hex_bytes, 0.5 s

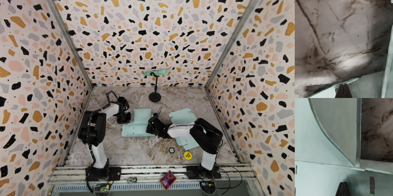R 28 852 424, -43 77 48, 89 46 5, 0. L -131 837 462, 29 96 5, 95 -29 7, 0. Camera 868, 2 76 65, 100 -2 0

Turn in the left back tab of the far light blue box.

800800800800800800FFF63B8BF82A800800800FFF
